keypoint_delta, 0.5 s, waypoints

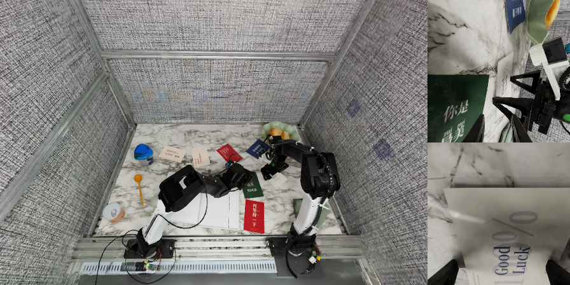R 334 854 493, 2 100 -1, 84 -1 54, 91. L 211 819 464, 75 45 48, 38 -89 24, 28. Camera 868, 1 77 64, 100 -2 0

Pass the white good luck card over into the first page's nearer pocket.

R501509500505499504492501493 L500499501500501497504494500
